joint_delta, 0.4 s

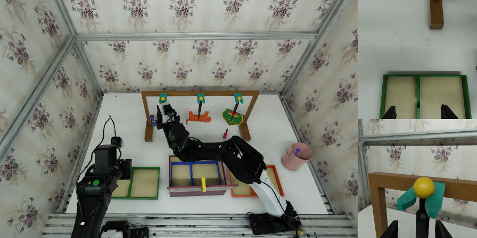R joints 51 134 89 57 37 -7, 473 109 232, 96 21 18, 22 -98 0, 39. L joints -5 49 46 -49 1 0, 239 282 179, 63 -6 -78, -10 -99 0, 46. Camera -109 95 891, 61 -6 -79, -10 -99 0

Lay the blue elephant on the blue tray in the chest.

R499491499497499499499 L500500500500500500501
